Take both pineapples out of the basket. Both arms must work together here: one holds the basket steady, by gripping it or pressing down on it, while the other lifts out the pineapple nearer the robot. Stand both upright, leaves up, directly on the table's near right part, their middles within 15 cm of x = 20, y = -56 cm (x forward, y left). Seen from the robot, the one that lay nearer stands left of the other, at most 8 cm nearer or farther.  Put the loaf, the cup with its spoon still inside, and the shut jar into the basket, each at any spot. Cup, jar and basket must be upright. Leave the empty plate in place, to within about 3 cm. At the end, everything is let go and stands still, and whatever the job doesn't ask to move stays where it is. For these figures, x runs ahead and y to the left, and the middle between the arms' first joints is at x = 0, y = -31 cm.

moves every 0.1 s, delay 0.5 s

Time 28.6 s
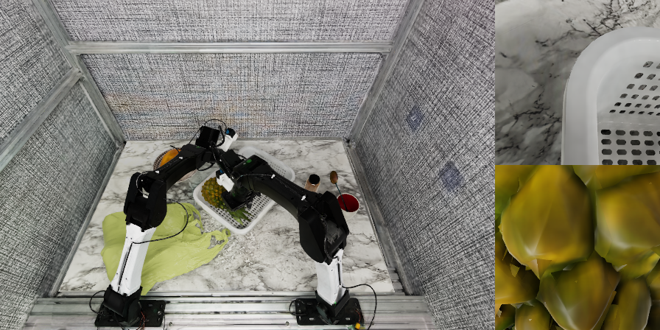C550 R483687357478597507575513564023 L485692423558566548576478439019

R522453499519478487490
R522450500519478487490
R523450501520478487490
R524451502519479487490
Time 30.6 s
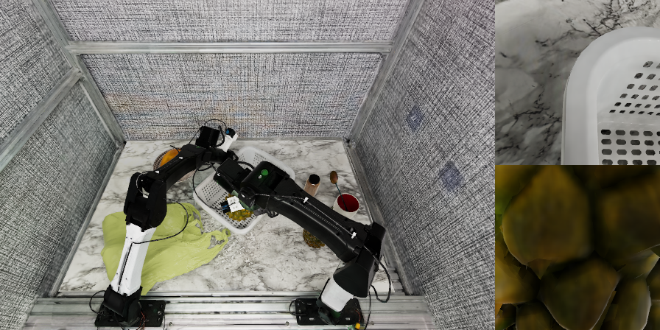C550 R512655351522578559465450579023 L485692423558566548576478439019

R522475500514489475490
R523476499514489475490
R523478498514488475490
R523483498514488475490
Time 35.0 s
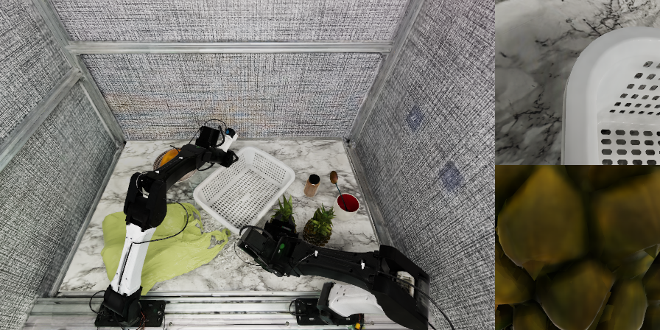C550 R532680348531531590407492535023 L485692423558567548576478439019

L503493507504500498500
R498501501 L503493506504500498500
R498500501 L503495505503500498500
R498501501 L502496503
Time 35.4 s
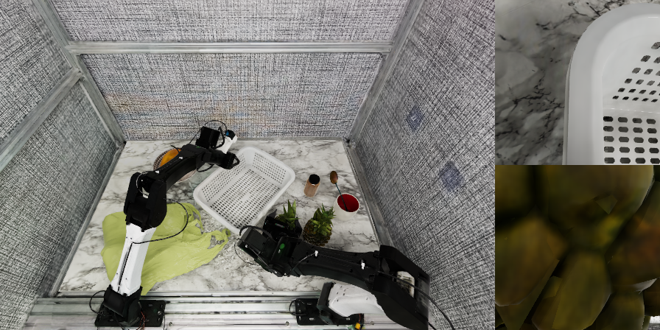C550 R532680348531530590407492535069 L484694421556570545577477440044

R498501500
R499502500
R496500492 L497493497
R493497484 L493486496
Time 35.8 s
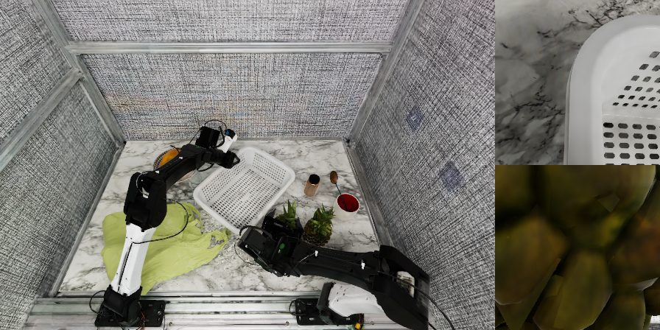C550 R532680348532530590407493535075 L484693422556568547577478440044

R489492472499498501500 L488473492
R492489464501499502500 L483461489
R500491467502502507500 L470453489499498504500
R507493475504506510500 L460448491500495507500
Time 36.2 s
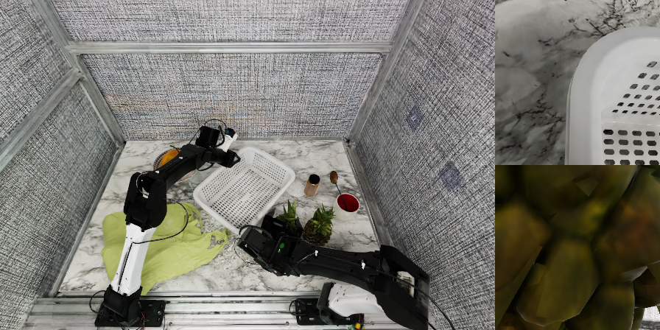C550 R532679348531530590407491535075 L484692423557567548577478440044

R512494483504508512500 L457451493500494509500
R510494487504508513500 L453459493500494511500
R508495489503507514500 L450467491498494511500
R507496490503507514500 L446472490497494512500
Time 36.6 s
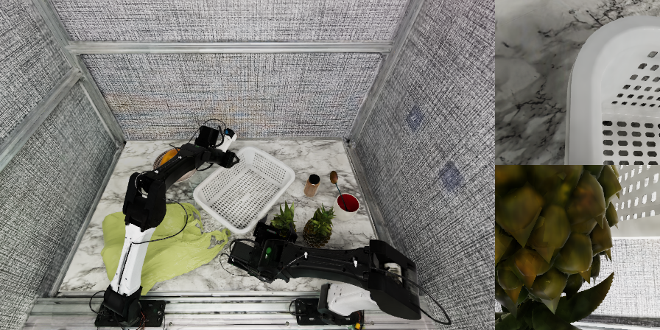C550 R524677340525533591406487531075 L483691421556569546577477441044

R506498492501505510500 L457475491498495509500
R507497493501505510500 L457473491499495510540
R509495494501505511500 L456472490499495511540
R509493494501506513500 L450469490499494512529
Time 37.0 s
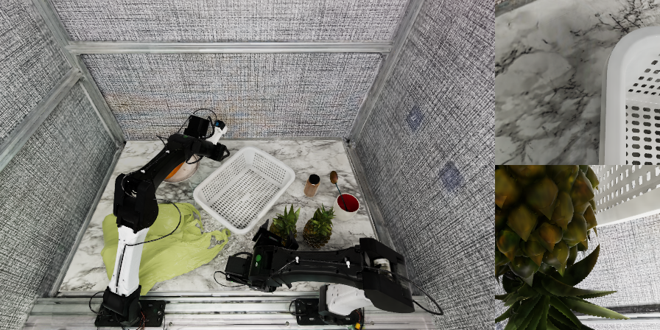C550 R524675335526532591411472536075 L472681421548573548582482445044

R509493495500504510500 L458471491500495510509
R511491495500505511500 L455473489499495511505
R513490496500505511500 L454475488499494512500
R515488496501506513500 L449475488498493513500
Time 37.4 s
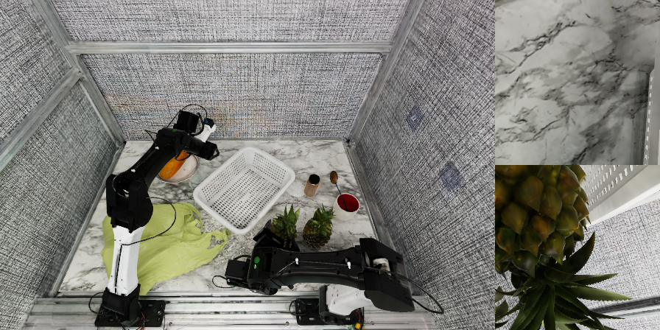C550 R525674333527534590418459540075 L460680420538579547586487451073

R513491497500505510500 L457477489499494511500
R515490499500505510500 L455477489499495510500
R517489500500506511500 L454481488498496509500
R519487500500507513500 L449480487498496509500
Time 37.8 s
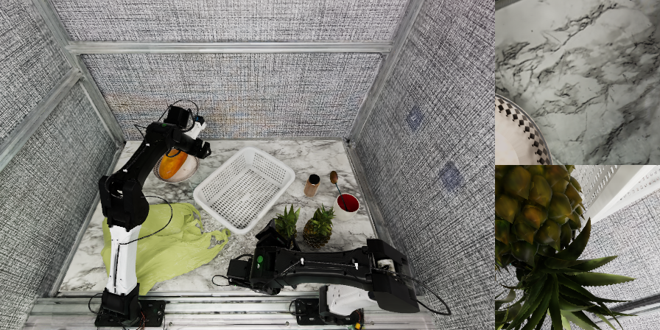C550 R526673332527535590425450542075 L449677420529583548590494456092

R516489500500506510500 L458480489499497507500
R518488501500507511500 L458480488499498507500
R522487501500508513500 L458479488499499506500
R522486501500508513500 L461480488500499505500
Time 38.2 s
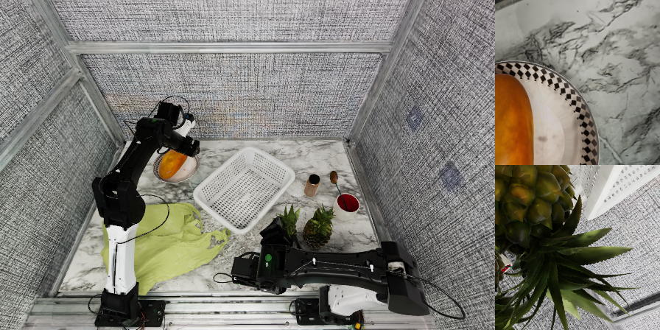C550 R528669332526538589435439545075 L436674420517586547593502462092

R525483501500508517500 L462482489500499505500
R527481501500509519500 L466485488499500504500
R530479500500511521518 L478485488499501504500
R529478499500511522518 L487484489
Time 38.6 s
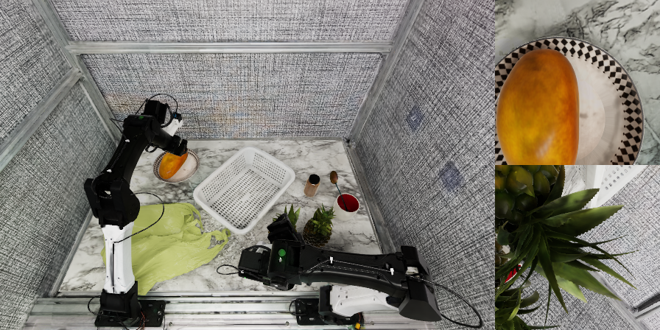C550 R531666332526540588445432548075 L425673419511588546594506466092

R529479497500512520510 L494486490
R530481495499512520500 L496488490
R530481493499512520500 L496488491
R531480492500513522500 L496487491
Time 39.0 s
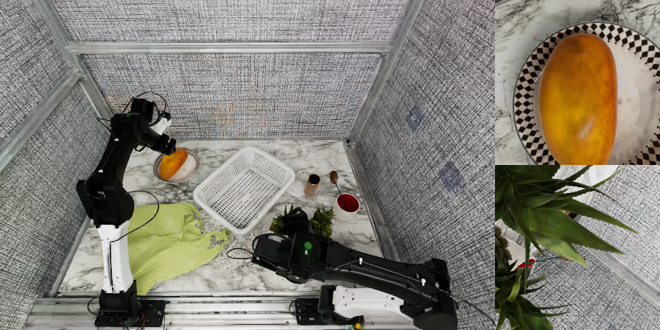C550 R539659333527545585467421551079 L413671418506589546594510468092

R529483492501513522500 L496487492
R528485493501512522500 L497487494
R524493496501512520500 L497489497
R521496500502512520500 L497494499
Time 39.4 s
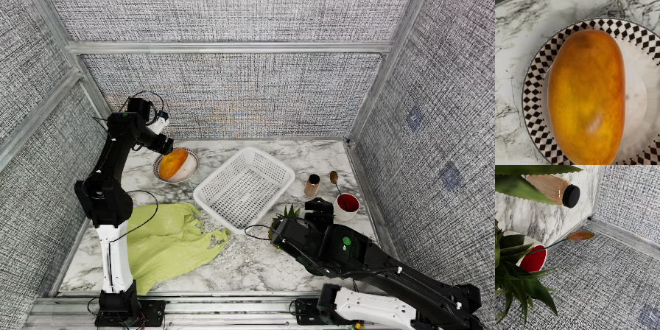C550 R549651333528549582493415553092 L411670418506589545594511468092

R515500505504512520500 L498500501
R512502510505511520500 L499504501
R509507515505511519500 L500504501
R508513518505511518500 L501503501
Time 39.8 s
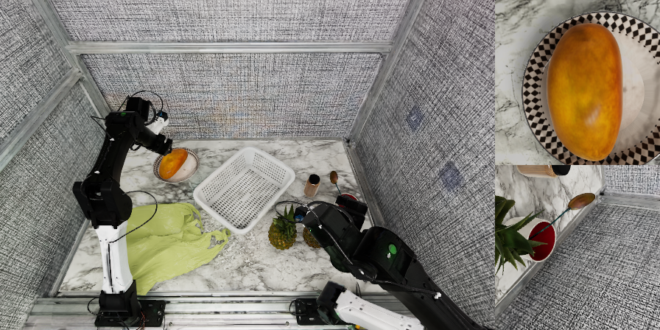C550 R560644330531553579520415549093 L411669416506589545594511466092

R506518521504511518500 L501503501
R507521523504512519500 L501503501
R508523525503514520500 L501503501
R509525526502514521500 L501503501
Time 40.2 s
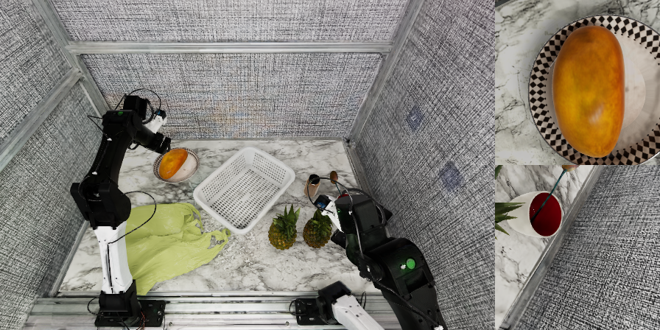C550 R572644329540559570549422539093 L410666416505589546594512467092

R509525526503514522500 L501503501
R509526526505514523500 L501503501
R508526525508514523500 L500503501
R508525526511513523500 L500503501
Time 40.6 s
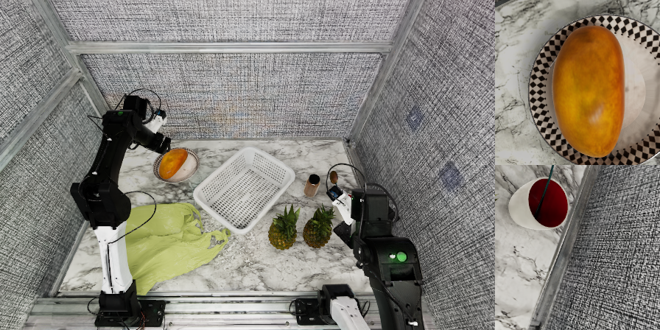C550 R577650331542566562567431528093 L410666416505589546594512467092

R506523526513513523500 L501503501
R505522528513513523500 L500504501
R501513523512508517500 L500504500
R500512523512508516500 L500504500
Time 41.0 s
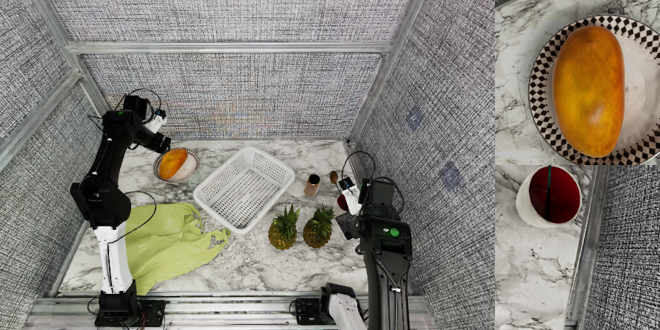C550 R582658336539576552583447515093 L410666416505589546594512467092

R500511521511509516500 L500504500
R500510518510509515500 L500504500
R500510517509508513500 L500504500
R500509515509507512500 L500504500
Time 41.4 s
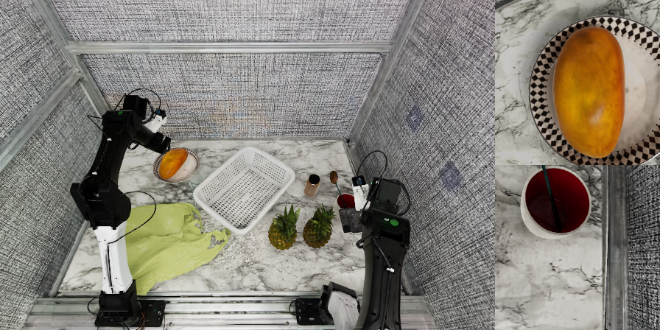C550 R586667341531581550594465498093 L410666416505588547594512467092

R500509514508506511500 L500504500
R500508514507506510500 L500504500
R499506512506504507500 L500503500
R500506511506504507500 L500502500
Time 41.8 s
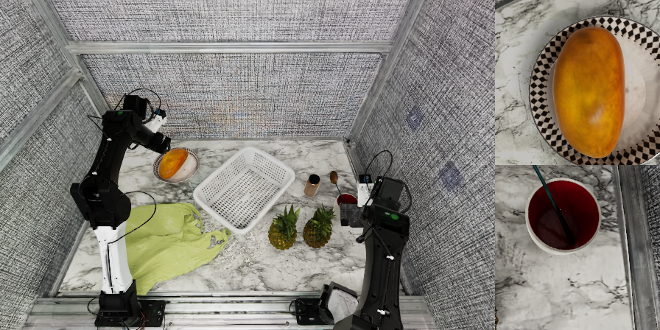C550 R586671346525582552597479487093 L410666416505588547594512467092

R500507510506504507500
R500507510506504507500
R500506508505502505500
R500503507505501503500
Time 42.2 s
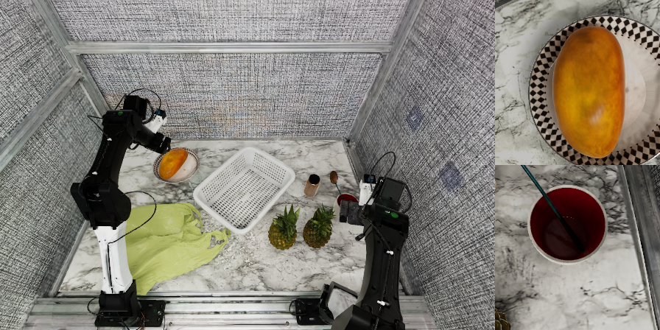C550 R586673348521582553597489479093 L410666416505589546594512467092

R500502506504500502500
R499502506504500502500
R499502505503499502500
R500502504
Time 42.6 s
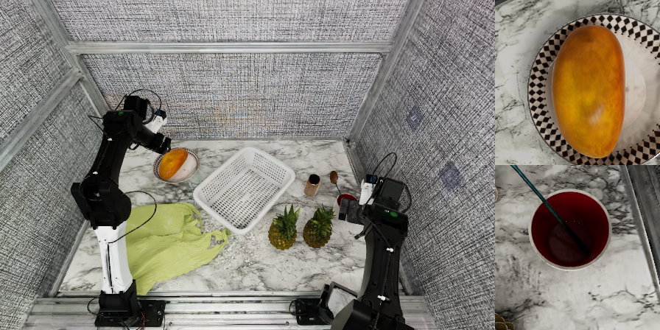C550 R587674350519582554597495474093 L410667416505589546594512467092

R500500503
R500500502
hold
hold
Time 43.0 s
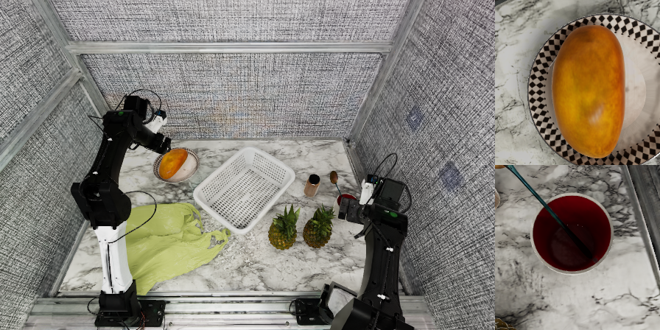C550 R587675350518582555596497473093 L410667416505589546594512467092

hold
hold
R504511508498501499500
R507522517497501499500
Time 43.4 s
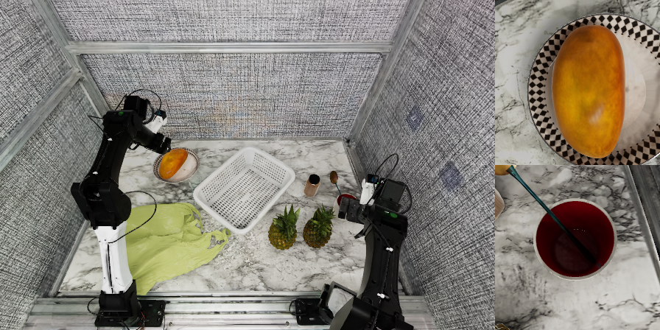C550 R587675351517581557596499474093 L410667416505589546594512467092

R508533523495501499500
R507535525495500499500
R505524522
R505520521500500498500
R504519521
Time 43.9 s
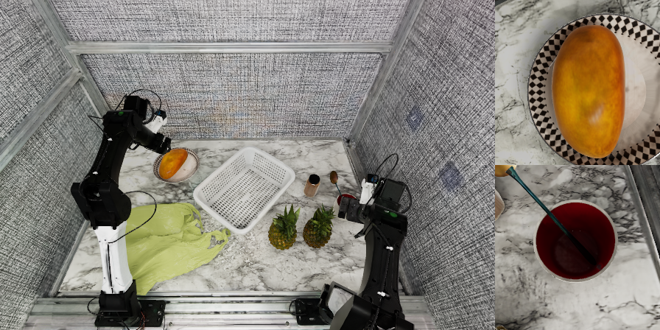C550 R587676352516581556597499474093 L410667416505589546594512467092

R503521521
R503521520501501499500
R504515519
R504510519501501498500
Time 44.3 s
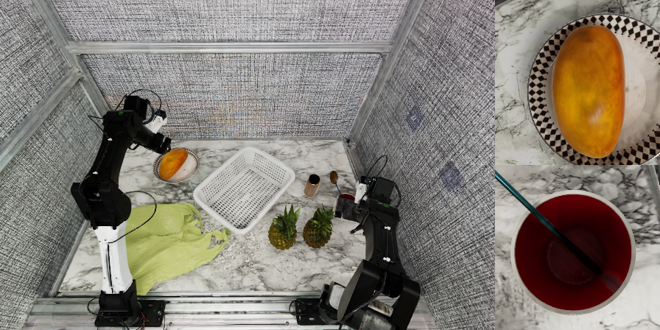C550 R588688357514586550597499475093 L410667416505589546594512467092

R503508518
R503506516
R504502516
R504499515
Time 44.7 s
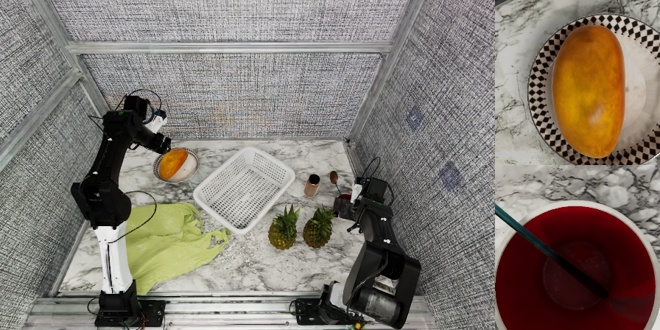C550 R589697363513586549597499475093 L410667416505589546594512467092

R503497516
R503496516
R503494515
R502494513501500498500
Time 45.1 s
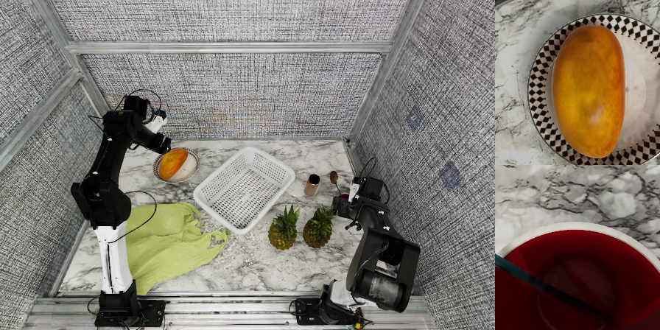C550 R590702366513587548597499475093 L410667416505589546594512467092

R502494512
R501494511
R501494509
R500493508
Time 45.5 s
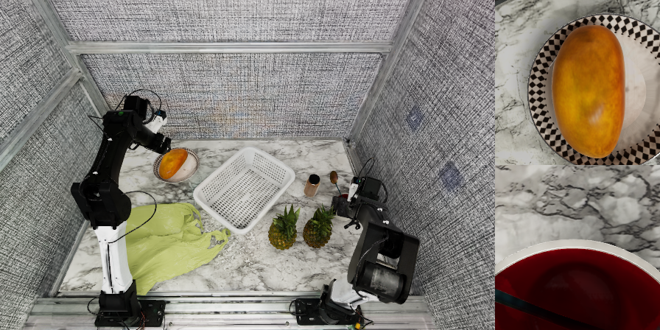C550 R591704368513587548597499475093 L410667416505589546594512467092

R501493508
R501493508
R501493508
R501494506
